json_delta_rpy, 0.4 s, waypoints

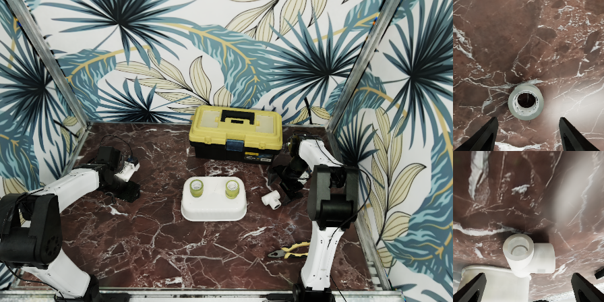R 353 -268 59, -17 30 -94, -89 -46 1, 89. L 354 271 50, 30 -11 -95, -34 -94 0, 69. Camera -115 -58 883, 62 -2 -78, 0 -100 3

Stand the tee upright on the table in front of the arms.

{"right": {"position": {"x": -9.6, "y": 13.3, "z": -40.4}, "rotation": {"roll": 0.0, "pitch": -0.4, "yaw": -0.4}, "grip": 0.86}, "left": {"position": {"x": 0.0, "y": 0.0, "z": 0.2}, "grip": 0.78}}
